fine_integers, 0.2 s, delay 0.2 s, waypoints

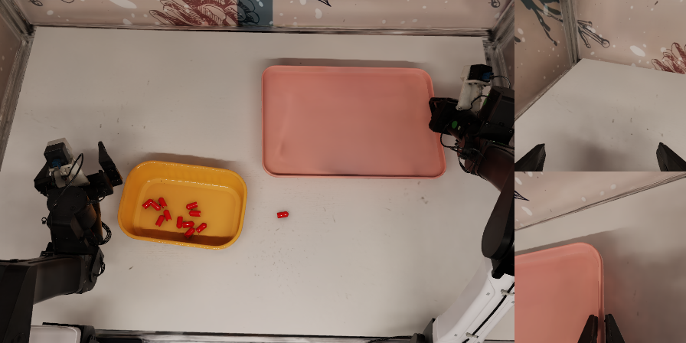R 523 -385 61, 80 22 -56, 1 -93 -36, 5. L 359 342 120, 93 31 -22, 32 -95 1, 88. Camera 5 -7 930, 37 1 -93, 2 -100 0
52266,-38465,6079,-25062,2131,-12545,529,35855,34223,11985,-22787,-3812,-18303,8760

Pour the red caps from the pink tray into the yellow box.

52633,-38578,2425,-25098,2452,-12161,0,35859,34225,11997,-22783,-3812,-18308,8760
